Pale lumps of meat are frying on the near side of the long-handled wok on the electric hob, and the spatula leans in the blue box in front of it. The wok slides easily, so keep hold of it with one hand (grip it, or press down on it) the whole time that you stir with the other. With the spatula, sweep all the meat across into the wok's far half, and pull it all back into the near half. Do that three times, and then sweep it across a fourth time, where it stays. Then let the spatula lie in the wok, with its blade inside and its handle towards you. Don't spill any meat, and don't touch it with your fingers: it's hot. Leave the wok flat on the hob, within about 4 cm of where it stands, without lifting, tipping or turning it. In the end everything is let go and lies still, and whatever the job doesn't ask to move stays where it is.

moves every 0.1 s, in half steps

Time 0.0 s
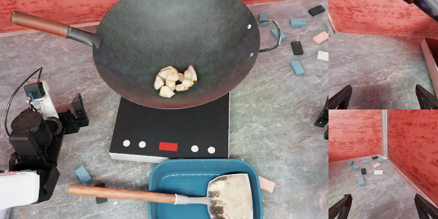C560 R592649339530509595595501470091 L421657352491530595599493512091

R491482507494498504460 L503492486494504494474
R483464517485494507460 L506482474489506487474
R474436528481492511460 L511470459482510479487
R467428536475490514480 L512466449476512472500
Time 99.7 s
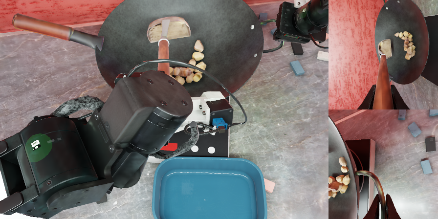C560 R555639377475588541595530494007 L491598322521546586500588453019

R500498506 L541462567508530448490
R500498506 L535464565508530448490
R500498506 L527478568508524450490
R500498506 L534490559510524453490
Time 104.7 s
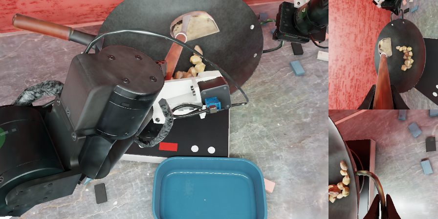C560 R554639377475588541595530494007 L493590321533546582516583447019

R500498504 L528542558513508511490
R500498506 L520542560512510507490
R500498506 L511550569510508507490
R500498506 L512546553508508507490
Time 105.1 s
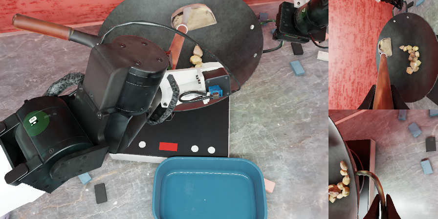C560 R554639377475588541595530494007 L494597331532544584513586450019

R502498506 L512552547501510508490
R500500506 L509558545499510508490
R500500506 L500568552495508508490
R500500504 L501564542495506508490
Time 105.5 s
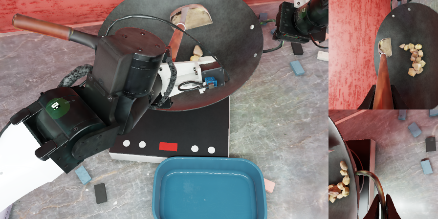C560 R554639377475588541595530494007 L493605340531546583510585449019

R500498504 L501574514485506511490
R500500504 L499582488477508514490
R500498506 L496582478473506514490
R500498506 L490586451467506518490
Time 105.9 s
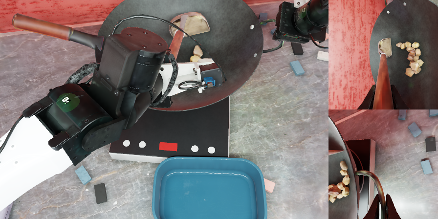C560 R554639377475588541595530494007 L493609341531549582509584446019

R500498504 L488598425458508523490
R500498506 L490604399450512526490
R500500506 L487606381446514530490
R500498506 L490600373444516530490
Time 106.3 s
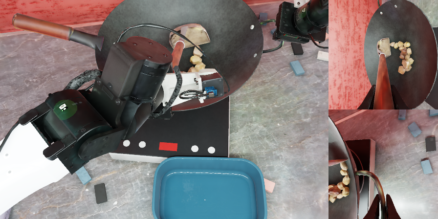C560 R554639377475588541595530494007 L493611335530554578509580441020

R500498506 L490590373442516528490
R500498506 L492580371442518526490
R500498506 L496572363440520524490
R500498506 L498578373442524522490
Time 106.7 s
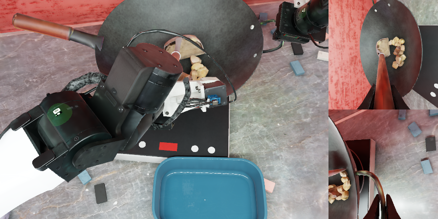C560 R554639377475588541595530494007 L492609329526560576508577437020

R500498506 L506568368443528518490
R500498506 L510558364441528514490
R500498506 L514556369445528510490
R500498506 L519560377449530508490
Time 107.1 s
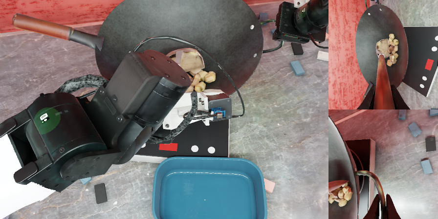C560 R554639377475588541595530494007 L493607321527564572506573432020

R500500506 L514546425467522508490
R500498506 L507522460484512505490
R500498506 L500490468498504506490
R500498506 L492460471511494509490
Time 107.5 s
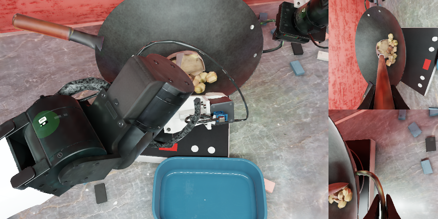C560 R554639377475588541595530494007 L493606320527564572506573432020

R500498506 L500422448518496501490
R502500506 L507392430523498494490
R502500506 L500424444516498495490
R502500506 L484466475510494503490
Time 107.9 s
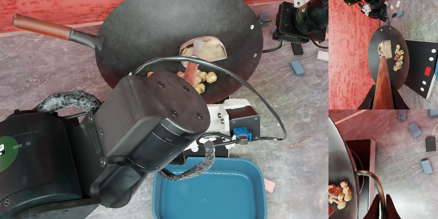C560 R554638377475588541595530494007 L499590309535554577509579440019

R500500506 L472510500503490512490
R502500506 L469520506501490516490
R500500506 L476516504501492514490
R502500506 L478516502501492512490
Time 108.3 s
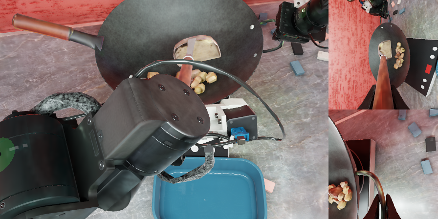C560 R554638377475588541595530494007 L498589309532554578510580441019

R502498506 L482514503501494510490
R502500506 L488510501501496508490
R500500506 L494508500
R502500506 L498504500
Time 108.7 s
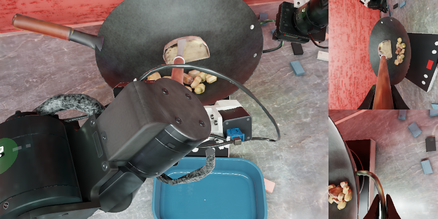C560 R554638377475588541595530494007 L495591310528555579508581441019

R502500506
R502500506
R502500506
R502500506
R502500506
R502500506 L510496471503490492490
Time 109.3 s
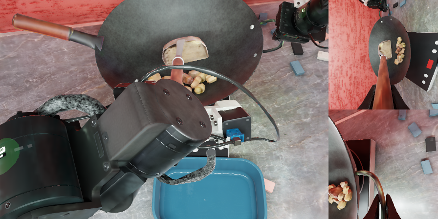C560 R554638377475588541595530494007 L495591310527555579508581442019

R502500506 L516494441507480484490
R500500506 L517492435509476483490
R502500506 L519496435508476479490
R502498506 L514494443506474476490
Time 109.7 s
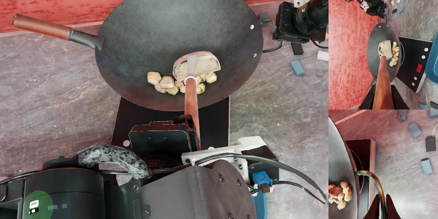C560 R554638377475588541595530494007 L501592297526551582516581444019

R502500506 L510492449506476476490
R502500506 L520506449498484480490
R502500506 L524524452491490485490
R502500506 L516520469493492489490
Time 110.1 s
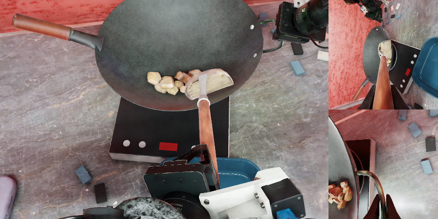C560 R554638377475588541595530494007 L506595288527550582526579444019

R502500506 L513524493484502495490
R500500506 L515532509472516496490
R502500506 L518544527478522498490
R502500506 L521552540484524499490
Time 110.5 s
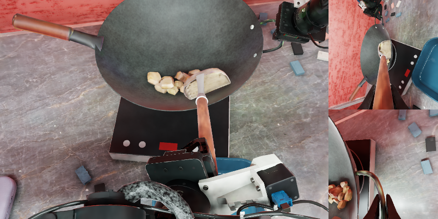C560 R554638377475588541595530494007 L505599293526552581527577442019

R502500506 L517554543490524501490
R502500506 L516550549494522504490
R502500506 L512546555496522506490
R502500506 L515532539496520504490
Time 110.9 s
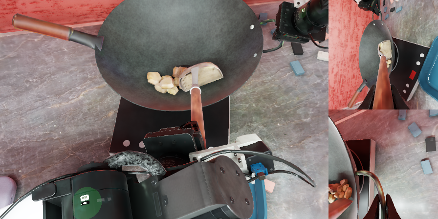C560 R554638377475588541595530494007 L503606304527553581523578442019

R502500506 L511532545498518506490
R500500506 L504538552499516512490
R500500506 L495546568499512516490
R502500506 L494542556499510516490
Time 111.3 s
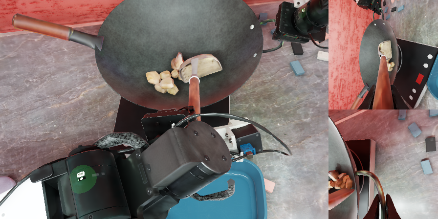C560 R554639377475588541595530494007 L502608312529552580521579442019

R502500504 L487534565501506518490
R502500504 L480530579503502518490
R502500504 L473524594504498520490
L476524582507496519490
